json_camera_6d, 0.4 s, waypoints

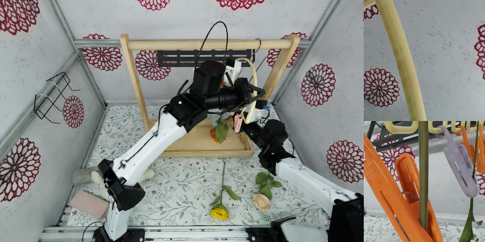R 215 -41 686, -49 -69 54, 82 -15 55, 3. L 228 -81 485, 97 -13 21, 17 -26 -95, 6. Camera 798, 0 -64 -77
{"right": {"position": [0.215, -0.041, 0.686], "rotation": [0.299, -0.712, -0.636, 0.820, -0.149, 0.552], "gripper": 0.003}, "left": {"position": [0.228, -0.081, 0.485], "rotation": [-0.181, -0.956, 0.231, 0.172, -0.262, -0.950], "gripper": 0.006}}

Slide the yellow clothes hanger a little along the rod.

{"right": {"position": [0.216, -0.042, 0.686], "rotation": [0.306, -0.710, -0.635, 0.822, -0.139, 0.552], "gripper": 0.030}, "left": {"position": [0.228, -0.081, 0.485], "rotation": [-0.172, -0.957, 0.233, 0.166, -0.261, -0.951], "gripper": 0.000}}
